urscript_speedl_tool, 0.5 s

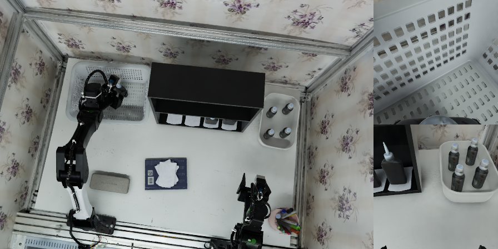R 267 1285 87, 19 42 89, 98 0 -21, 70. L -282 1418 488, 45 60 66, 83 -2 -55, 53. Camera 1481, 1 97 23, 100 -1 0

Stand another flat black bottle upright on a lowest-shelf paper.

speedl(in_tool([0.000, 0.000, 0.000, 0.00, 0.00, 0.00]), a=5) # right
rq_move(65) # right
speedl(in_tool([0.048, 0.067, -0.101, 0.09, -0.01, -0.08]), a=5) # left
rq_move(126) # left
